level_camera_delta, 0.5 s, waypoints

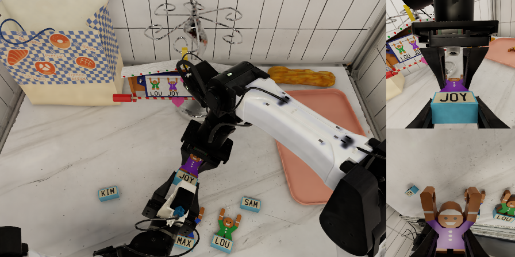R 4 569 284, -37 91 -20, 89 28 -37, 35. L -15 562 236, 35 7 93, 89 27 -35, 47. Camera 714, 1 83 56, 100 -1 0

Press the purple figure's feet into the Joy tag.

R500500500500500500465 L501505502499500502455
